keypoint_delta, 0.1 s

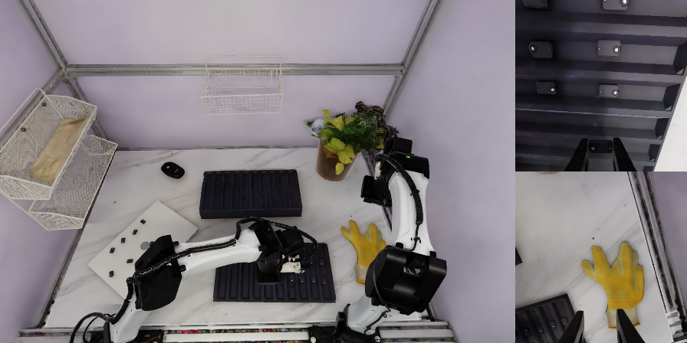R 347 692 459, 8 96 28, 96 0 -29, 27. L 39 851 293, 6 100 3, 2 3 -100, 17. Camera 905, 0 77 63, 100 0 0

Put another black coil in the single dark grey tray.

R500500500504500499495500501 L504506499495499514497500484
